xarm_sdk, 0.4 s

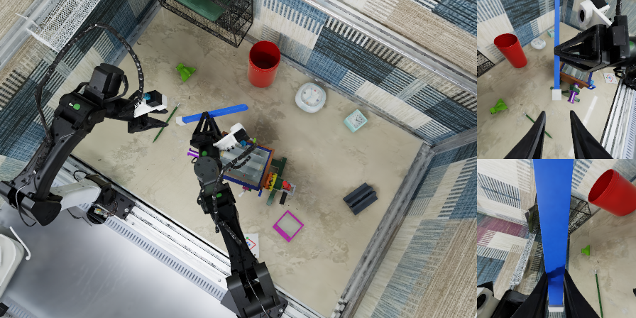R 363 96 274, 81 57 -10, 13 -35 -93, 23. L 297 202 278, 41 -66 -63, -81 -58 9, 35. Camera 163 -126 1189, 16 9 -98, 53 -85 0
right.set_servo_cartesian([363.1, 96.1, 273.9, -95.9, -21.0, -52.7])
right.set_gripper_position(213)
left.set_servo_cartesian([296.7, 201.7, 278.2, 172.3, -50.3, -48.2])
left.set_gripper_position(328)

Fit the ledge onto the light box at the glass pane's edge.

right.set_servo_cartesian([363.1, 96.1, 277.0, -95.4, -20.9, -52.7])
right.set_gripper_position(0)
left.set_servo_cartesian([306.3, 188.1, 264.4, 171.7, -50.2, -47.8])
left.set_gripper_position(336)
